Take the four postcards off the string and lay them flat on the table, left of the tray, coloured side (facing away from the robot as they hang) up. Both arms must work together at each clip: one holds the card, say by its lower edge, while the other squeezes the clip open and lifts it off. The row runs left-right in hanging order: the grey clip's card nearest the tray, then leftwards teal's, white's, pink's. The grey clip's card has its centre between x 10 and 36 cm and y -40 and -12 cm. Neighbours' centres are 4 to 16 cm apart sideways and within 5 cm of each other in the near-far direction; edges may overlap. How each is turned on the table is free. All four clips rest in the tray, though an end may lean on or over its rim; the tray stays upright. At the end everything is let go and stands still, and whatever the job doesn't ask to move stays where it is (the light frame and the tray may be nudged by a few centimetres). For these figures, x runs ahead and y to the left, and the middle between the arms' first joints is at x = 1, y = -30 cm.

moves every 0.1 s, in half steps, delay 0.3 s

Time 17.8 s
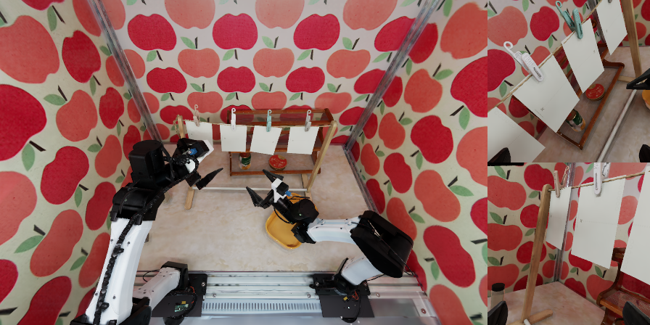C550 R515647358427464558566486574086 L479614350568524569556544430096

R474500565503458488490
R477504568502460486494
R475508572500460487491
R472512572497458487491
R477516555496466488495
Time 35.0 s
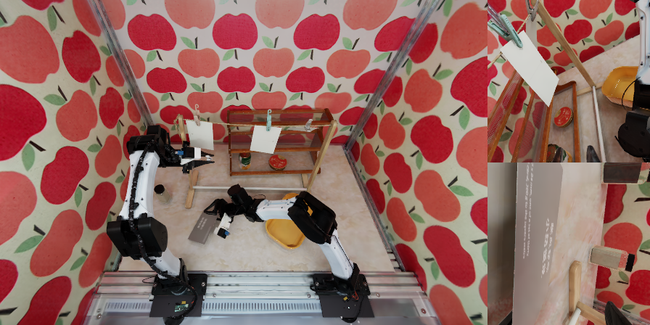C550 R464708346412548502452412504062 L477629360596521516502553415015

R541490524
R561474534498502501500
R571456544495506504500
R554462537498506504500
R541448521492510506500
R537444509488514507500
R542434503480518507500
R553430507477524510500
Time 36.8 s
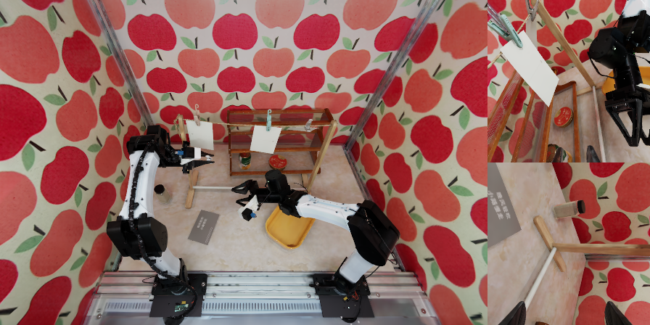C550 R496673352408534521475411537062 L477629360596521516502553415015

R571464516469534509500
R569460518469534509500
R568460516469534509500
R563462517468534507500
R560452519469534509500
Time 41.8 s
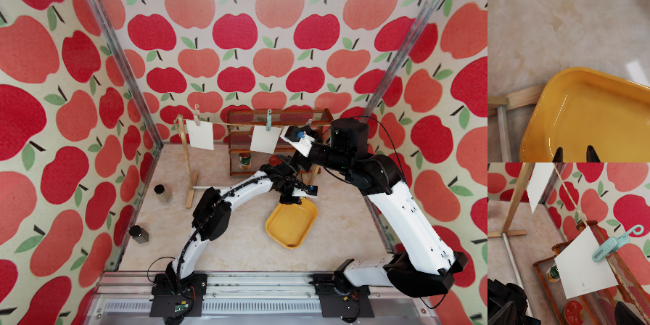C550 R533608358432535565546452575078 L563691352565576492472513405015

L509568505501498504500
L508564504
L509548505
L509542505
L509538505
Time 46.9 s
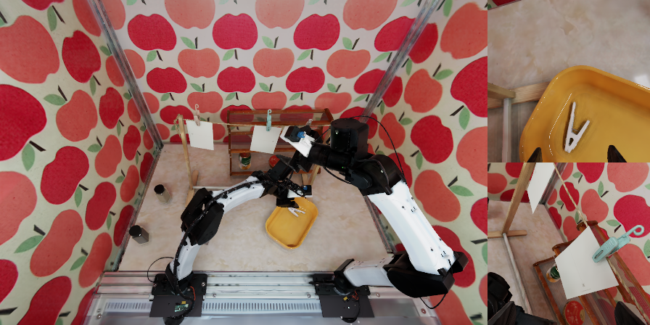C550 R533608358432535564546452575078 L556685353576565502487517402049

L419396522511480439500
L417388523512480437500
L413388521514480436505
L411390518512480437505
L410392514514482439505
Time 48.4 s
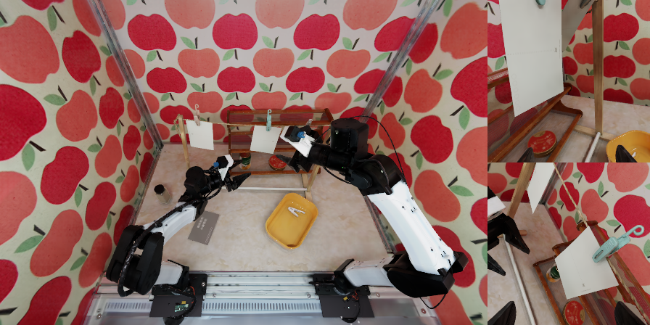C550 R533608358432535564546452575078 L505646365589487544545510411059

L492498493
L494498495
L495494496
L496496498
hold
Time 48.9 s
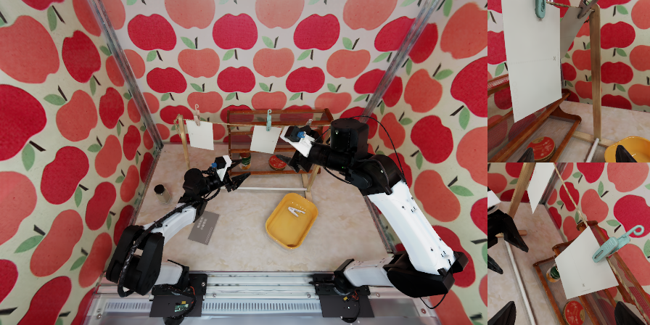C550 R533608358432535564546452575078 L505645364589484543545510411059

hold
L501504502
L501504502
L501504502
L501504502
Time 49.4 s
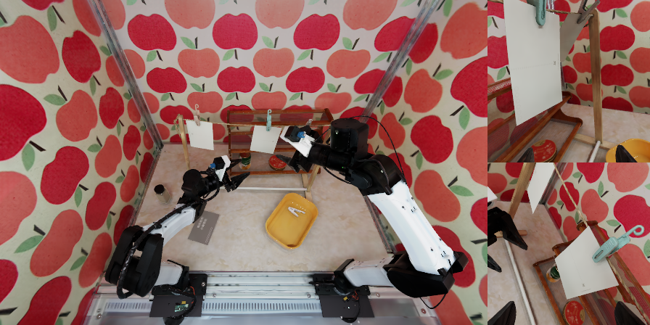C550 R533608358432535564546452575078 L504645364589483543545511411059

L501504502
L501504502
L501504502
L501504502
L501504502
L501504502
L501504502
L501504502
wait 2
L505502524504506502500
L508500547510512503500
L510492573518518501500
L511472580529520498500
L512460569533522497500
L519458561535528496500
L524460560535530496500
L520468545529526495500
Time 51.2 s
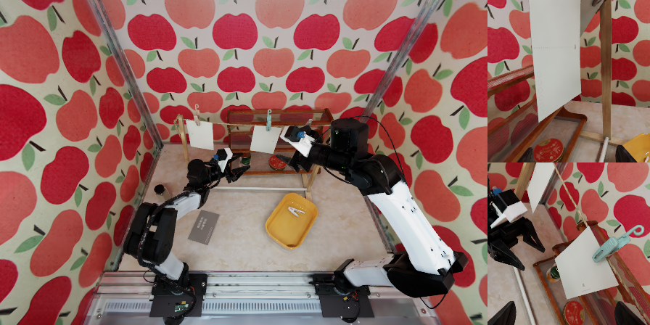C550 R533608358432535564546452575078 L506649379592484536538514409059

L535478526521528494500
L552480508517534492500
L564472514522540496500
L566476517524544502500
L559474520528544506495
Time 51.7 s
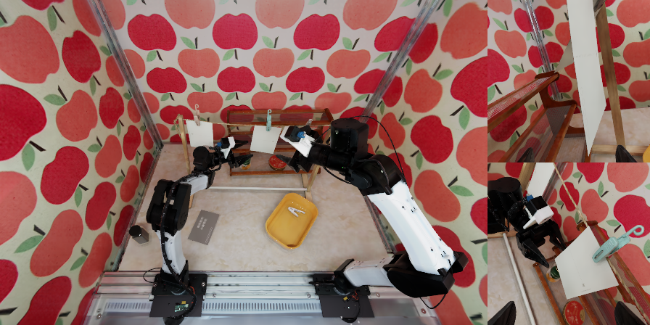C550 R533608358432535564546452575078 L511646391596477517523527407059

L550474522530542510495
R494488515504500499500 L540478522530534510487
R488476530508498497500 L531486524530526510490
R478458550514496495500 L521494517522516509490
R474448558517494492500 L514496515515508506494
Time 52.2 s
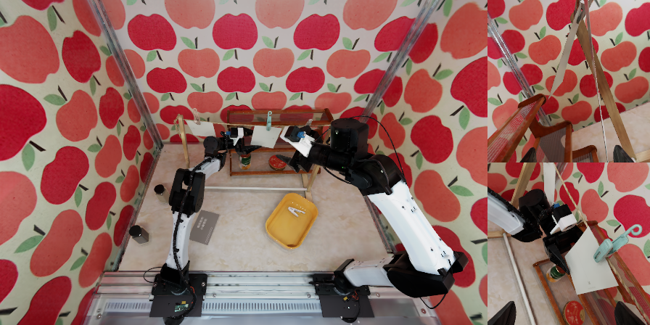C550 R533608358432536564546452575078 L522640399597478488500548412051

R485464542513494490500 L509500508504504505500
R482474542511490489500 L509502508497502502480
R480484543510486487500 L508504507494502502480
R482488536507486490500 L509508508491502502490
R482516532501478489500 L507508510491502502488
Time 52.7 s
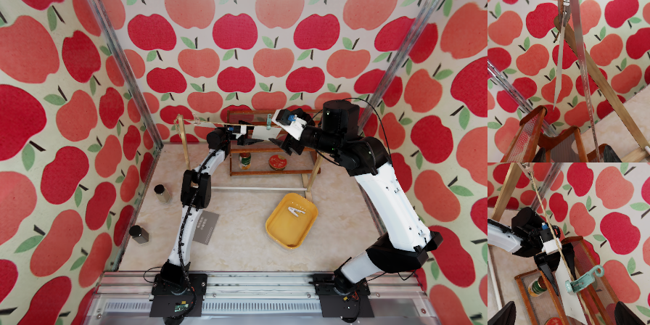C550 R527599369431531566542443571078 L524638401596484478493562422032

R481534522499474488500 L507508510490500500488
R484530515498474491500 L508508507488500501493
R485532509498474494500 L506506505491500502500
R486526501498474497500 L504500502
R489524499498476497500 L502494499
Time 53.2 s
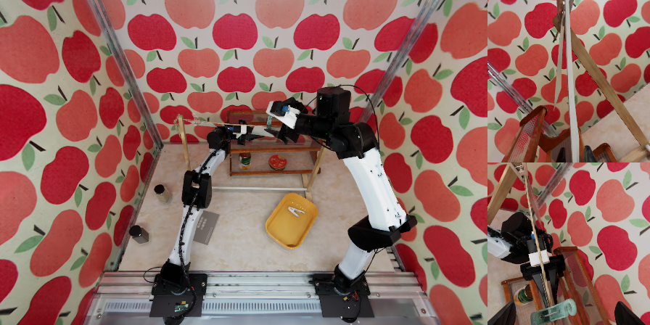C550 R523599378426531560532438572078 L524639402596484478492561421011

R487526500498480497500 L499492498
R487528503496482498500 L499492498
R490526503496484498500 L499492498
R492526506496484498500 L498492497
R492528509498486497500 L498492497
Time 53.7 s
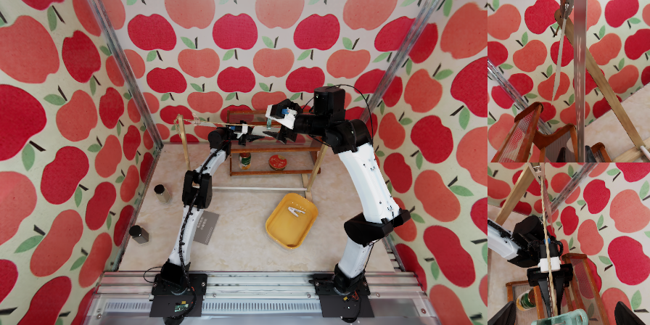C550 R521602379419532550522438575078 L525640402596484478491557419011

R493522508498490497500 L498492497
R494514502499492498500 L498488497
R497510500 L498488497
R500506500 L498488497
R500508503 L498488497
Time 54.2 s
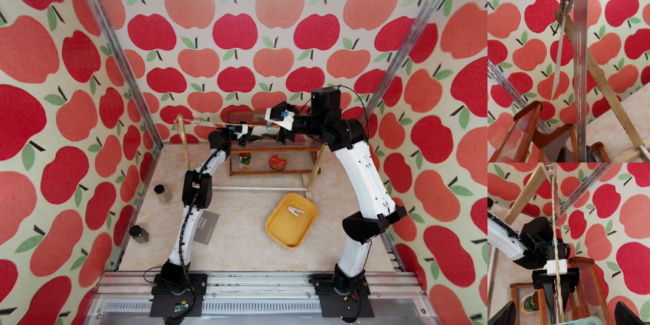C550 R520605380417533545517438577078 L525641402596484479491557418011

R501508502 L498488497
R500508503 L499488496
R498508501 L499488496
R498508501 L498488497
R498508501 L498490497
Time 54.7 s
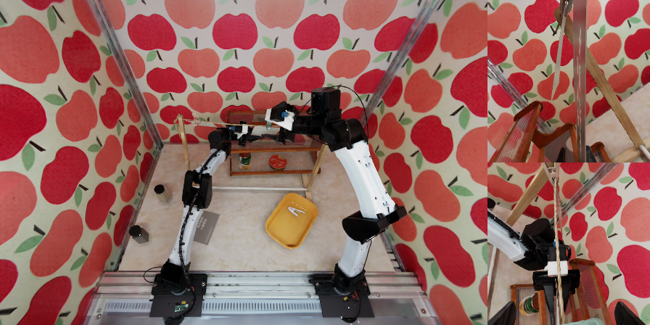C550 R520605379416532543516438577078 L525641402596484479491557418011

R500506500 L499494498
R500504500 L499496498
L499496498
hold
hold
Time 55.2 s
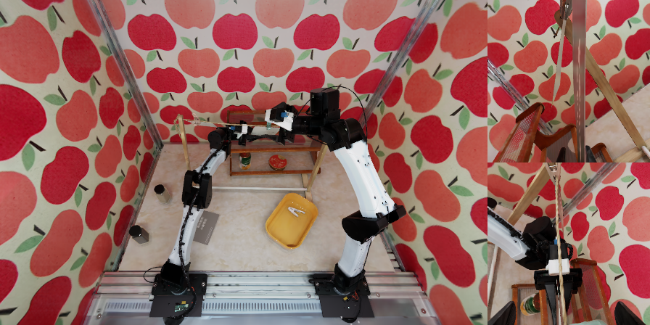C550 R520606380416533543515439577078 L525640402596484479492558419011

hold
hold
hold
hold
hold
R502496499
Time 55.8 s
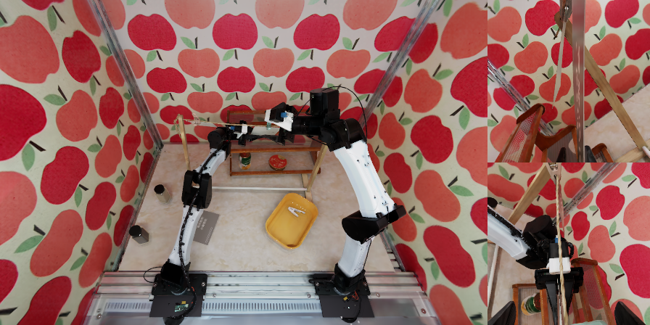C550 R520607380416533543515439578078 L525639402596484479492559420011

hold
hold
hold
R504498499500500500474 L501500502500500500490
R509498498500500500474 L501500502500500500490
R506498498500500500460
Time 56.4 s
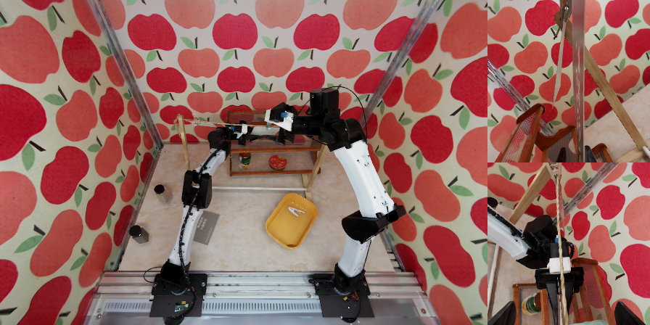C550 R520606380416533543515439578078 L525639402596484479492559420011

R505498496500500500460
R501498494500500500470
R503498500500502500489
R503498500500502500493
R503498500502502499493
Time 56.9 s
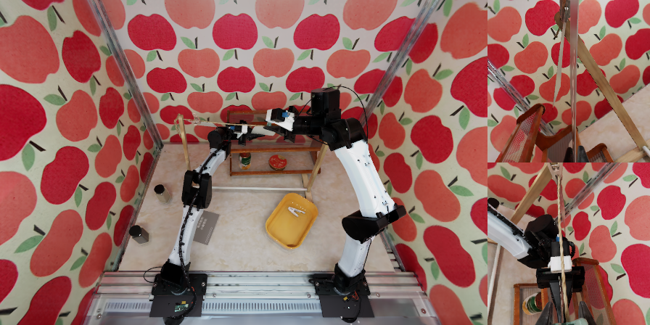C550 R521606380415533542515439578017 L525639402596484479492559420002

R503498500502502499493
R502488493501502502490 L500510500
R502478486504502505490 L500516500
R502480486504502505504 L500518500
R501472482505502506500 L500522500
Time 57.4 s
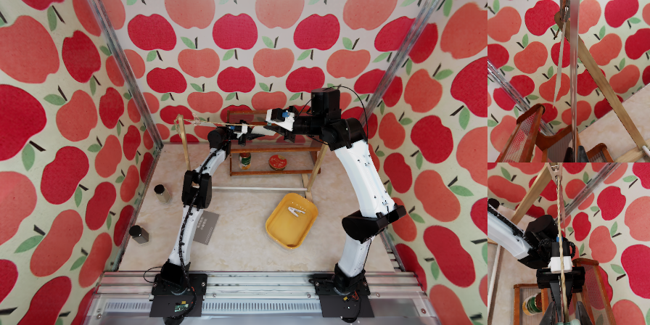C550 R521606379415533542515439578017 L525639402596484478492559420001

R501466479506502508490 L501526502
R501462479506502508490 L501530502
R501462482506502508504 L501530502
R499460478509500508500 L502534503
R499456476509500508490 L501536502
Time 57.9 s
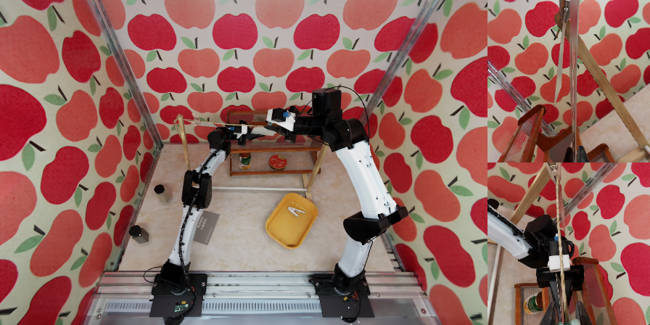C550 R521606379416533543517440578017 L525639402596483479493560421001

R498450471510500510490 L501538502
R498448471511500511504 L501542502495502504500
R498452474512498509500 L502538503495502504500
R497458477509498508490 L502538503494502505500
R495470481508498507490 L502540506492502506500
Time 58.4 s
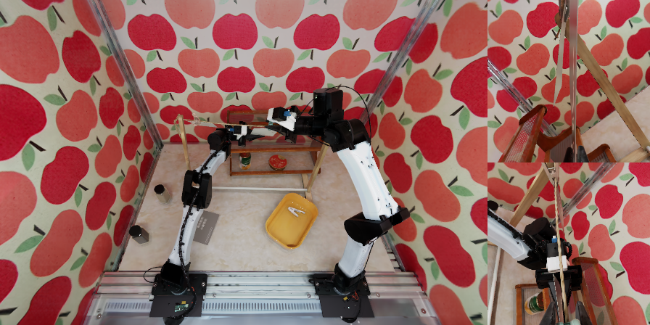C550 R522604378416532544518440578017 L525640401596482479494561421001

R494476482505498506504 L503540508489502506500
R495478484505498506500 L503540508489502506500
R495478484504498505500 L503538508489502506500
R496482485504498505490 L503534508492502506500
R497486490 L504528505494502505500
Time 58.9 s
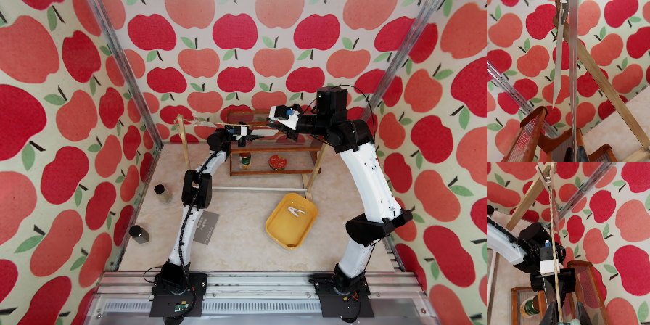C550 R522601377415529545520439577017 L525640401596482479494562422001

R501490494504500502504 L502522503
L502516503
R498506501 L501506502
R498508504499500498490 L500500500
R498508504 L500494497
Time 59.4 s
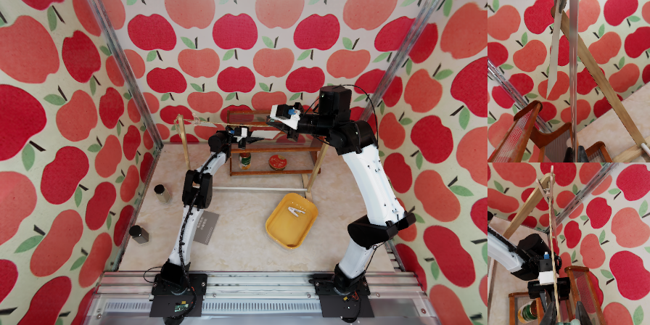C550 R522598374414525545521437575017 L525644402596483479492558419001

R500504503499500498504 L500490497
R500504503 L500490497
R500504503 L500490497
R500504503499500498490 L499492498
L500490497
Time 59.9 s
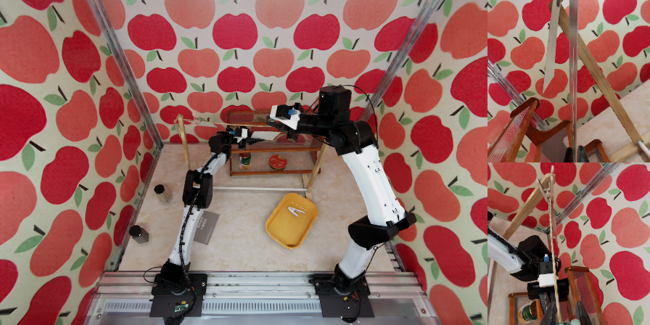C550 R521598375414526545520437575017 L525646402596484478492558419001

R500504503499500498504 L499492498
R498508504 L499496498
R496510505 L499496498
R498510507497500500490
R498508504
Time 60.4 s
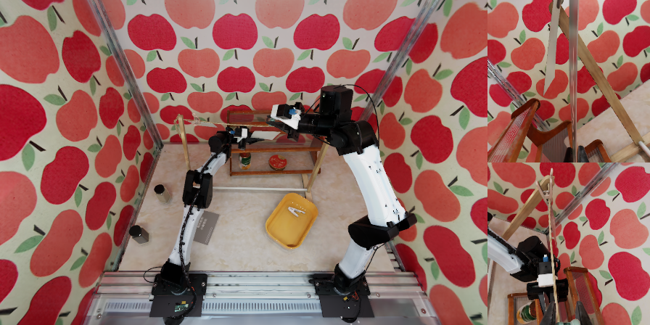C550 R522597374414525545521437575017 L525645402596484478492558419001

R498502501500500500504
hold
hold
hold
R498502501500500500490 L492496476504492505500
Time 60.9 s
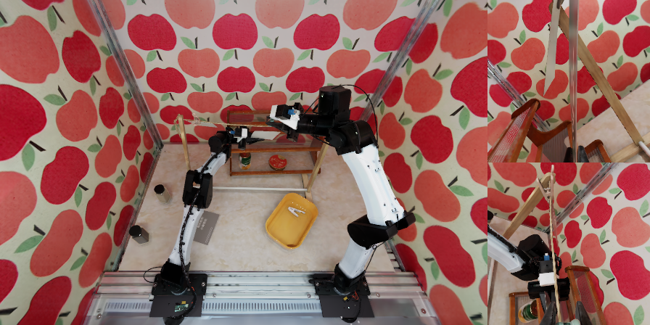C550 R521598375415526545520437575017 L525645402596484478492558419001

R500500500500500500504 L485494454505486509500
L474480427508478514500
L470448412525476513500
R500498500500500500490 L469456418529474515500
R500498500500500500504 L471486429522470519500
L472522438511466521500
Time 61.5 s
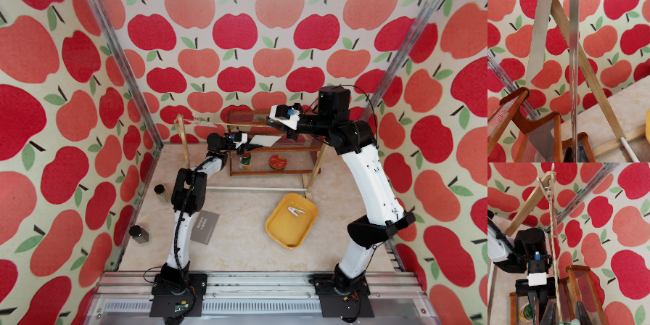C550 R521599375415527545520438576017 L522645391598490485493553415001

L472540438504466525500
R500494480500504500500 L470540435504466528500
R497490460500508500500 L465532428508464530500
R497488454500508500500 L469528440508470524500
R509480433501514502500 L468534449508472524500
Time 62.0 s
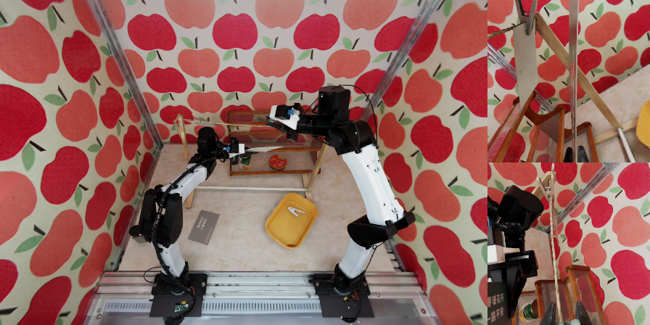C550 R521599375415527545520438576017 L515640376600501504502560420001

R519476420501518504500 L468542459507472525500
R519484417498520504500 L468548462504472525500
R525504430495520504500 L466544463507472525500
R532530450490522503500 L466540466508474524500
R535558463482522499500 L464544470507472525500
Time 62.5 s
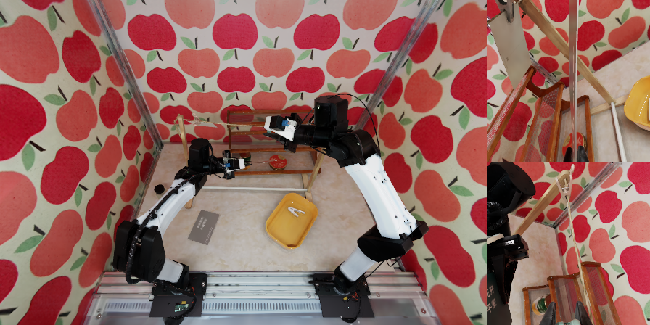C550 R519602362418532547521440577017 L509644364596515523509563423001

R534566472480518500500 L464550472507472525500
R533564474481516502500 L462552476507472525500
R535564476481514502500 L461554479507472525500
R533560474481512502500 L459552483507472525500
R532560473482510503500 L461554485508472524500
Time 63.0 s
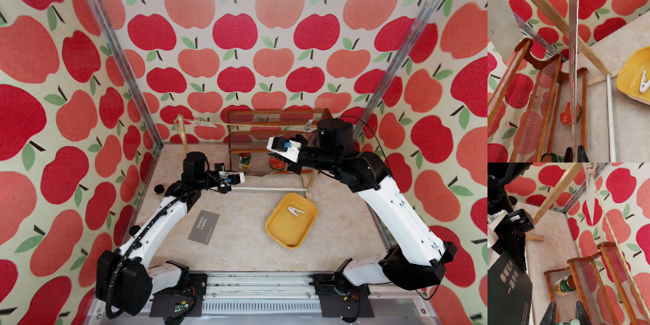C550 R524615352424541551526448581017 L502650357587527540512567427001

R532564473481510502500 L459552486508472524500
R532566473481512502500 L459552486510472525500
R532564473481512502500 L459548489510472525500
R533568474481512502500 L457548487510472525500
R533568474481512502500 L456550489508470524500
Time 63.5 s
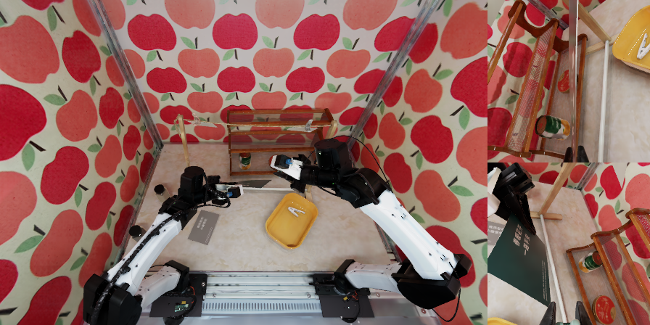C550 R529631347429551548529460587017 L495659353574538555515571431001

R532570476481512502500 L456550489508470524500
R530570477480510500500 L454550490508470524500
R531570478480512500500 L453548491508470524500
R531572478478512501500 L453546491508468524500
R530574474478510501500 L453546491508468524500
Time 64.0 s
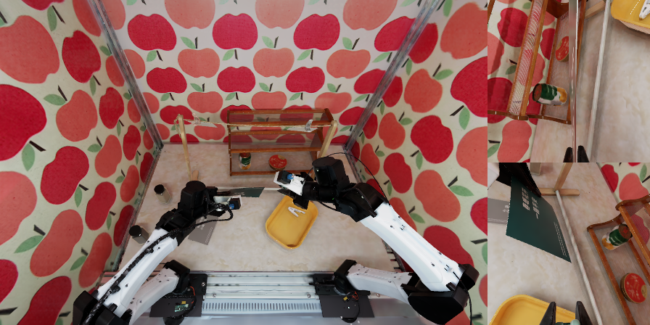C550 R535648340433561543532471590017 L488668348558545568515576436001

R529574475480510503500 L453546491510468523500
R526572475480508503500 L450546491509466521500
R523572475480508503500 L450544491509464521500
R520572477481508505500 L445546487510460523500
R517576477482508503500 L438552485510456525500
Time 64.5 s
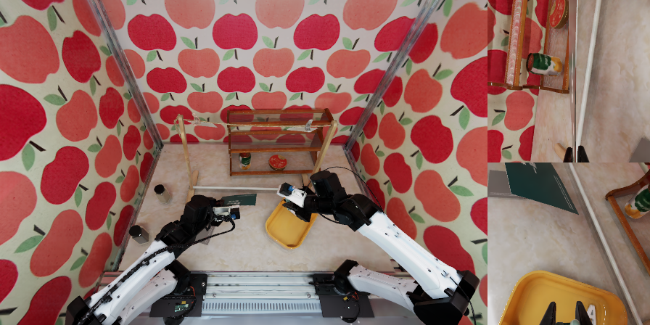C550 R541666336439570538537483591017 L481677344539550577512580442001

R512552483486506505500 L445540491509464518500
R509552488489506506500 L440542491510460520500
R508556491490506507500 L437546488511456521500
R508574491489506506500 L442560484513458523500
R505578491489504506500 L446560489513460520500
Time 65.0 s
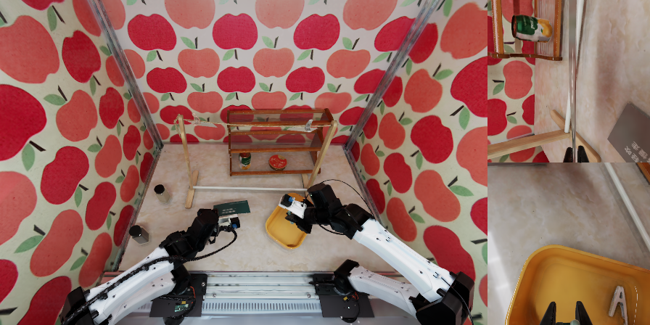C550 R545681332443576532541493591017 L473686341516552584510584447001

R499548498495504506500 L455544497511466514500
R495540504498502507500 L468530502512472506500
R494534505499502508500 L484522505513480500500
R497540502498502507500 L488528504512484499500
R497538500496504505500 L492526503510486497500
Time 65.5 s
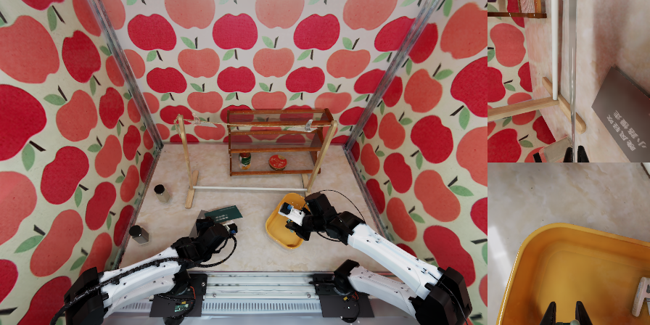C550 R547695330445578528543498590017 L466697337492551586505586450001

R497522502498502507500 L495514504511490494500
R497518502498502507500 L498510504511492494500
R498516501498502507500 L497510502511492494500
R500522497496502505500 L498514504509492495500
R502522496496502505500 L497516502509492498500
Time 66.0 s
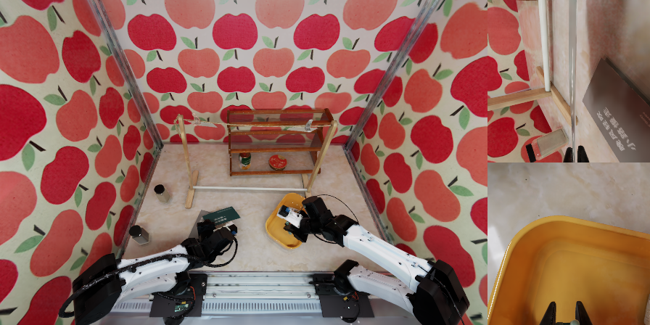C550 R546701330444578528544499590017 L464702337485549586505587452001

R500522497496502505500 L497516502507492500500
R500520497495502504500 L497514502508494497500
R500514497 L497508502509494495500
R500508497 L496502501509496495500
R501506494 L496498501508496497500
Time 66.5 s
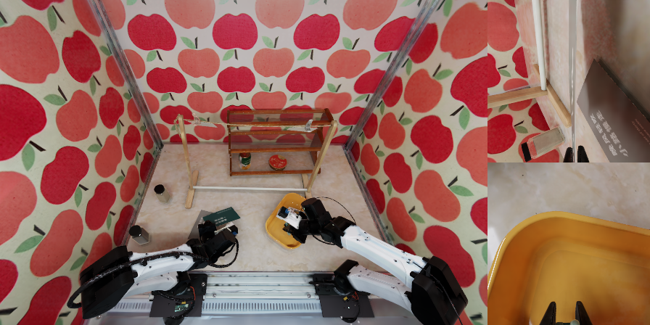C550 R546705330444578528544499590017 L465706337482548586505588452001

R502506493 L496498501506496498500
R502506493 L496500501506496498500
R502506493 L496500501
R502506493 L496500501
R502502496 L496500501
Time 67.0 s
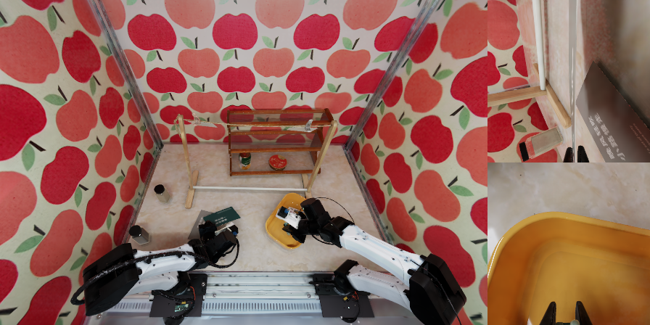C550 R546705331444578528545500589017 L465706337482546587507589454001

hold
R498496501
R498496501
R498496501
hold
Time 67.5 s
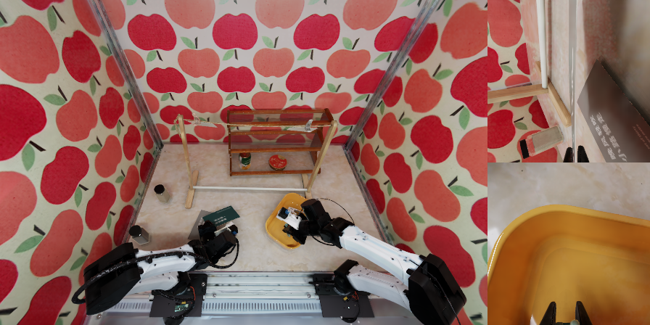C550 R546706330444578527545502589017 L464706338481545588508590456001

R500498500503500500532 L499502498498502501540
R500498500503500500532 L499500498498502501540
R500500500500500500519 L500500500498500501540
L502500499498502501525
L502500499498502501517
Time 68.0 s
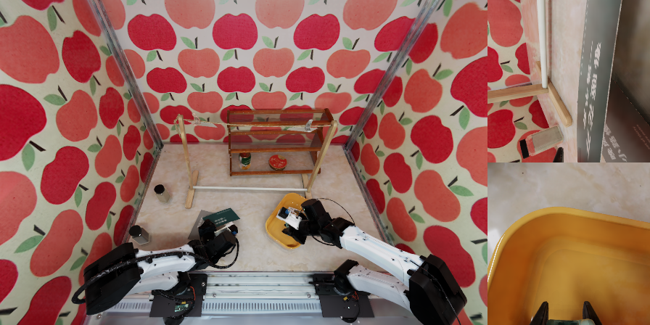C550 R546706330443577527545501589047 L464706337481545588508590456039

L500500500498502501505
hold
hold
hold
R500476500502500503500 L493500475
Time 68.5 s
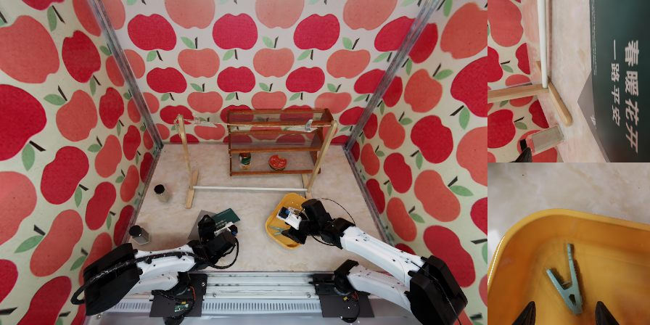C550 R546706330443577528545501589048 L464706337482544588508590456063

R500448500506502508500 L485496451
R495418504510502513500 L479482440499500496500
R487396510515502516500 L467466444501494494500
R486392511513502517500 L461452452502492493500
R462394519517504522500 L464414472503498485500
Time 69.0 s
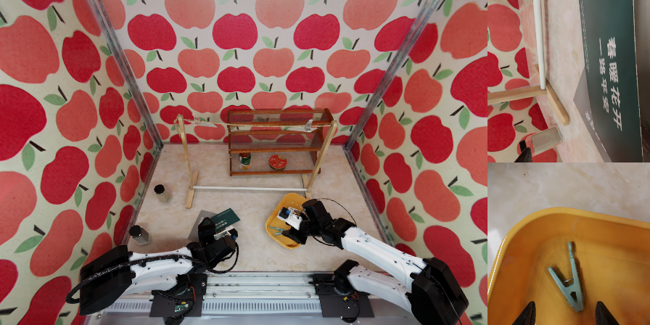C550 R546702330442576529545501589048 L465706332487547588506589454063

R438392528520506530500 L464382490502504476500
R410396544527508535500 L468362517500510467500
R393394564533510540500 L477368533495520471500
R399402572533514540506 L492400536493530485505
R409402572533516540506 L524416535495542486505
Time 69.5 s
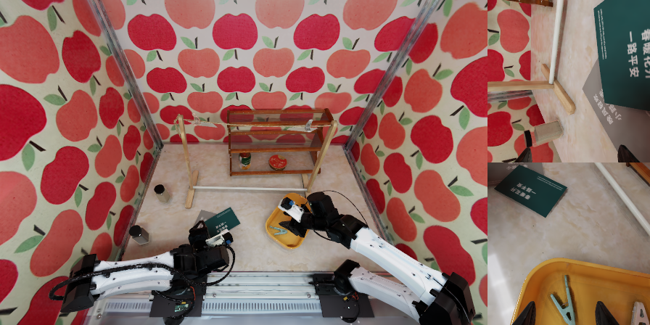C550 R538684333432563537546498589048 L461688327499545589526586456063

R417396566536514540500 L548418533498552481500
R437406553531512534500 L555428526503548480500
R439408552530512532500 L555420529506544475500
R436408552530512532500 L554416531505544471500
R424406556531512534500 L542402538506540465500
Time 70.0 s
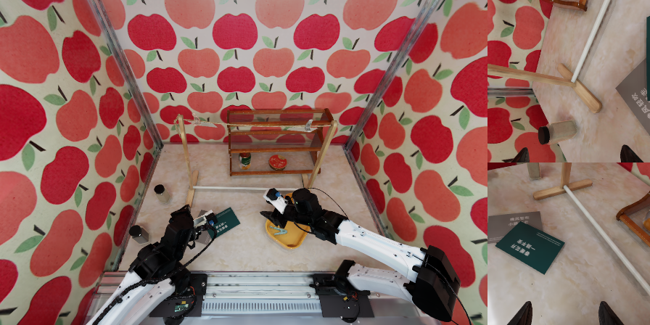C550 R521676342424546546550495587053 L453673334505550587535580452067

R441416545528510529500 L539412531509534473500
R443412544527510532505 L546412527511540471505
R440406544528510534505 L547410525511540469505
R427402549531510537500 L531398534509534465500
R444416538526510530500 L530416525509530473500
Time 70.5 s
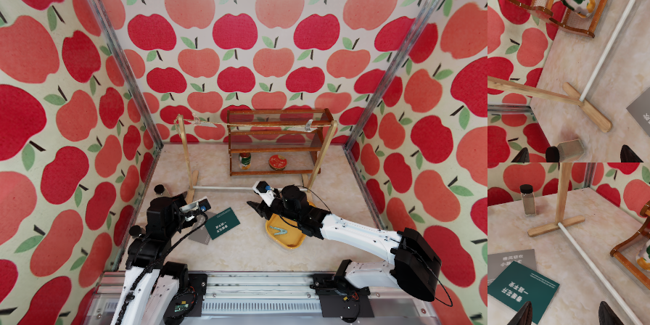C550 R510669349421531553553492584055 L456662340525549583538574445069

R446414539527510532500 L534418522509532473500
R445410540528510534500 L530416520508532471500
R431404545530510535500 L524400527507530467500
R447418536523510530500 L521418521506526472500
R449416532524510532500 L525422519505528471505
